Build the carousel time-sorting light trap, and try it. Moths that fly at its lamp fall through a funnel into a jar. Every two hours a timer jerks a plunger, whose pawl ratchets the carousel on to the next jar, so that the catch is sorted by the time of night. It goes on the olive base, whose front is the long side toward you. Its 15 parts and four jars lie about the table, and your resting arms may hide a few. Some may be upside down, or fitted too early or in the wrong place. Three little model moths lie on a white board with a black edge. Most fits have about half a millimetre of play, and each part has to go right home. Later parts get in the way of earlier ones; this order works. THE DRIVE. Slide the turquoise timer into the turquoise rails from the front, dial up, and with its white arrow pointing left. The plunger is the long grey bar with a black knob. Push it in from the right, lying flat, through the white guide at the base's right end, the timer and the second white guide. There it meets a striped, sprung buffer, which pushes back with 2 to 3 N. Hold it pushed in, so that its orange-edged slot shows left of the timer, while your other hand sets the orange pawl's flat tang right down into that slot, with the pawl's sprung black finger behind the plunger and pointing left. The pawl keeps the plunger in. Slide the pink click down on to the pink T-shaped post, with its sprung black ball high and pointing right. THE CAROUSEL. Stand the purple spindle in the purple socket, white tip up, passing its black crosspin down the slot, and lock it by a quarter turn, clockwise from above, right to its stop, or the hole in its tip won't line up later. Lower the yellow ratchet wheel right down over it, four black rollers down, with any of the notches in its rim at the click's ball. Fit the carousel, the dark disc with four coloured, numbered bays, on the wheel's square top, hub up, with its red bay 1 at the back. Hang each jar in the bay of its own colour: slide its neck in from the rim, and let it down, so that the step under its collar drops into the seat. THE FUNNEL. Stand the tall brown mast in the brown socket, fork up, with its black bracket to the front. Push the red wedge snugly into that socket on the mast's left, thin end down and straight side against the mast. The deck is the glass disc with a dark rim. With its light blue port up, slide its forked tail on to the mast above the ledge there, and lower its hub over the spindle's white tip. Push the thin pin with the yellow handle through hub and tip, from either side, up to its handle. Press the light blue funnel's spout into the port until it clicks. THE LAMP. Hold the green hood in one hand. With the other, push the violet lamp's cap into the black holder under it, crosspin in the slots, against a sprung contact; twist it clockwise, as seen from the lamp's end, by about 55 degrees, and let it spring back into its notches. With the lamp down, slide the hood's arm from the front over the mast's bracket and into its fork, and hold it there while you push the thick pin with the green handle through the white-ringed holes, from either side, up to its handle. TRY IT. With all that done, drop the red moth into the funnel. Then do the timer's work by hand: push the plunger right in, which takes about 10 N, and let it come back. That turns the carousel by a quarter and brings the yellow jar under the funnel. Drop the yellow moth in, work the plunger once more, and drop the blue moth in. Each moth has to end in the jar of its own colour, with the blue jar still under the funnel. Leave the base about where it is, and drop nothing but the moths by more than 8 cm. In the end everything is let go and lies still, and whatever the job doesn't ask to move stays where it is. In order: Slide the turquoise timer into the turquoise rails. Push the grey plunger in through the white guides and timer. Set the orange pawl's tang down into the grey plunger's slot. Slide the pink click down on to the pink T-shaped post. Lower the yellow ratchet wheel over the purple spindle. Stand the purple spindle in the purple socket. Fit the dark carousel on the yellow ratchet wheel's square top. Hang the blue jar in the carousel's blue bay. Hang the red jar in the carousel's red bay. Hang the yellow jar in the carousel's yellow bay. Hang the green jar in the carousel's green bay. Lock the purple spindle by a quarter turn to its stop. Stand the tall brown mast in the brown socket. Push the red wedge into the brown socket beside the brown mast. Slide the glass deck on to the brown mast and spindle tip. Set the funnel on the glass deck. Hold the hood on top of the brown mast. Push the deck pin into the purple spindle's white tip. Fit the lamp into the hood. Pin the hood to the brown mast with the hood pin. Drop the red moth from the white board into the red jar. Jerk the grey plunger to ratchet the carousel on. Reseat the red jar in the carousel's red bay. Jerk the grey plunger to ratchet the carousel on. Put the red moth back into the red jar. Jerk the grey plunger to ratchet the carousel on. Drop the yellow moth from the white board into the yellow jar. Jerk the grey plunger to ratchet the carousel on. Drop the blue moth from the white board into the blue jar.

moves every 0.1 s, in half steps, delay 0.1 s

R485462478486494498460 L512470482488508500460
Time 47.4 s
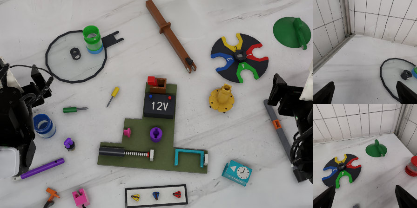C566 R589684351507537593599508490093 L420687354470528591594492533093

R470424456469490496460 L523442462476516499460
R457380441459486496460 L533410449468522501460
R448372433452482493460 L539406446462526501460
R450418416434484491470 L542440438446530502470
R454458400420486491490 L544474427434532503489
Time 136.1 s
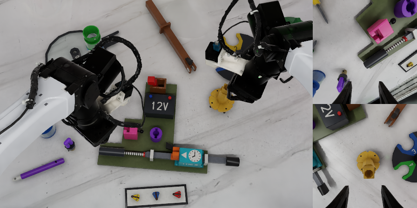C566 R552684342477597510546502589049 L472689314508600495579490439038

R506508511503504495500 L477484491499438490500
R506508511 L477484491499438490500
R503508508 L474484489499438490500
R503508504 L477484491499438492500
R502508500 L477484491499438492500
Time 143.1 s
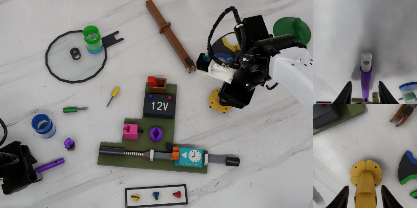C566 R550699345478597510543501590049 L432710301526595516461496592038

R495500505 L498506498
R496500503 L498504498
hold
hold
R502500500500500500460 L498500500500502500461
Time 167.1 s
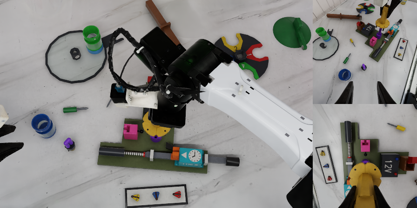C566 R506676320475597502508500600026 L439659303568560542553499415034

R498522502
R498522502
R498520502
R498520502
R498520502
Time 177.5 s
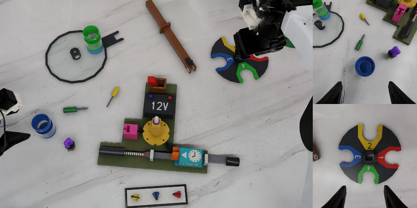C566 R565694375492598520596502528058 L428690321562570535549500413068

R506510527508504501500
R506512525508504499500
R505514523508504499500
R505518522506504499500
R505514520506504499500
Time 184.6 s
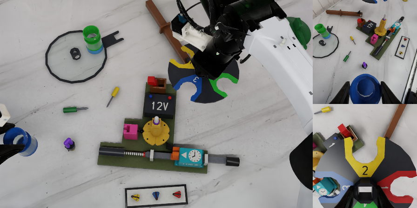C566 R531673349482597514560500580033 L438661303567562541554498416044

R453404438507466509490 L505488495
R444404433508462511490 L504490497
R445414427505462509490 L500492500
R446440421503460508490 L498496502
R446456419501460508490
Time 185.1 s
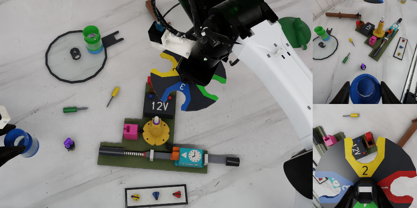C566 R520664338478597511542499591033 L439659302568561542553499415044

R449480424501462508490
R452498430501464508490
R457516439501468508490
R455520452504470512490
R466502473508478513490
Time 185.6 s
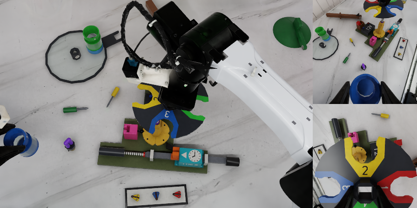C566 R512672325480598501521503598033 L439659303568561542553499415044

R469494480508482515490
R469486484510484517490
R471490482508484515490
R477490481506486511490
R484500486501490510490
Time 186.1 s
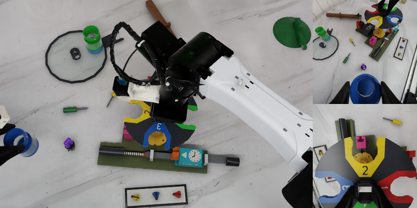C566 R507675322477597503513500599033 L439659303568561542553499415044

R490506487499492508490
R492506489499494508490
R489490495501494510490
R490488497504494512490
R489488495504494512490
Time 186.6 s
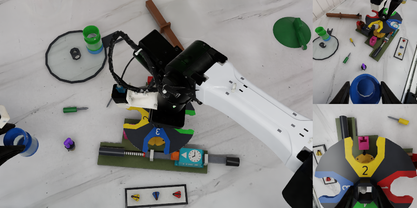C566 R507680321478598502512501599033 L439659303567561542553499415044

R491494495501496510490
R493492495501496510490
R495492493501496508490
R495492493501496508490
R495492493501496506490
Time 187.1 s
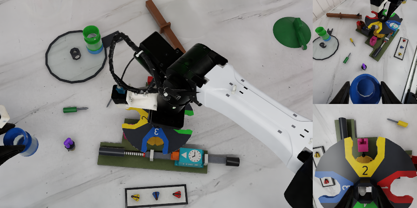C566 R507681321476597503512500599033 L439659303567561542553500415044

R495492493499496506490
R495492493499496506490
R497492492499496506490
R497490492499496504490
R499486494
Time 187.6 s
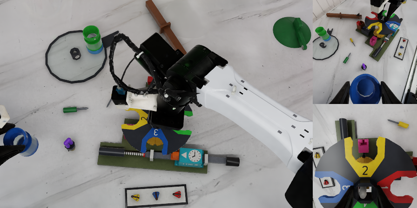C566 R506681321475597502511501599033 L439659303567561542553500415044

R499488496
R499488496
R502488498
R500488500
R500488500
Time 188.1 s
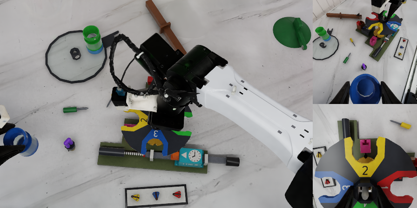C566 R506681320475597500509502600033 L439659303567561542553500415044

R498488502
R499488504
R497492505
R497494505
R498496502
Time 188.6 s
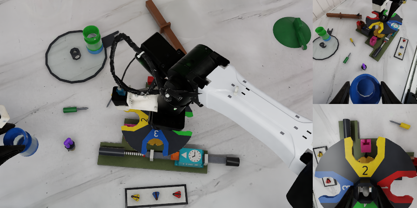C566 R506680320474597501509501600033 L439659303567561542553499415044

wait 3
R500500502
R498502502
hold
hold
R498504502
R498504502
R498506502
R498506502
R498506502
R500508500
R500508500
R500510500
R502510498
R504512497
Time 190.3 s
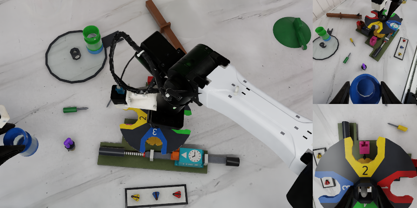C566 R505680321473596502509500600034 L439659303567561542553499415044

R503512495
R503514495500500498490
R503512495
R503510495
R504508497
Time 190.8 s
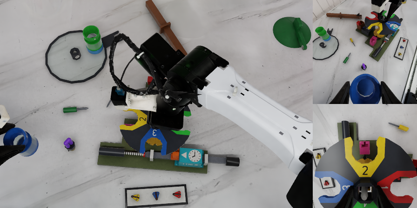C566 R505681321473596502509500600034 L439659303567561542553499415044

R504510497
R504514497
R502518500
R500516502
R500518502
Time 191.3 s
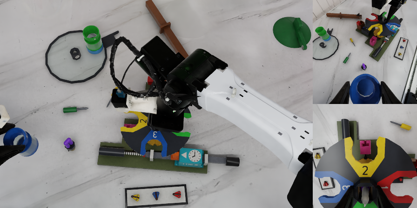C566 R506683320474596502509501600034 L439659303567561542553499415044

R500518502
R500518502
R500512502
R500506502
R500506500
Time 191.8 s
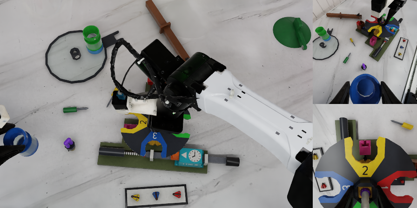C566 R506685320473596502509500600034 L439659303567561542553499415044

R500506502
R500506502
R500506500
R500506500
R500506500
R500506502
R500506502
R500506502
R500506500
R500506500
R500500500
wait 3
R500500500500500500522
R500500500500500500522
R500500500500500500520
hold
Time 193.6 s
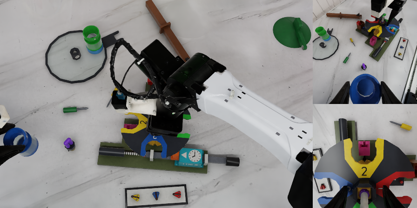C566 R505685321473596503509499600054 L439659303567561542553499415044

R504502497
R504502497
R504500497
R503500495
R504502497
R504502497
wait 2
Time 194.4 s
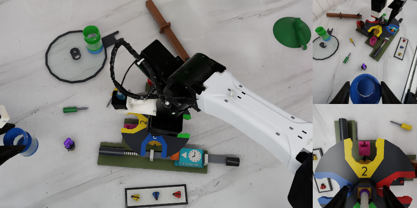C566 R505685321473596503509500600054 L439659303567561542553499415044

hold
hold
hold
R510474499 L525508492500510500490
R520446495 L553516487500520502490
R537426489501502504500 L566520483501526504490
